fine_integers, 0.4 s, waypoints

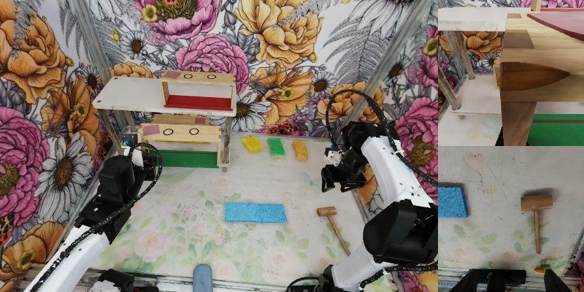R 270 -357 196, -2 0 -100, 1 -100 0, 62. L 332 257 292, 98 -1 -20, -2 -100 -1, 7. Camera -113 50 790, 69 -3 -72, -1 -100 4
27023,-35660,19633,31385,91,-314,6224,33205,25673,29160,24321,-293,19837,694

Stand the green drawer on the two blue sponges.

27038,-35661,19650,31367,93,-300,6230,30034,13919,23508,22954,1991,20561,0
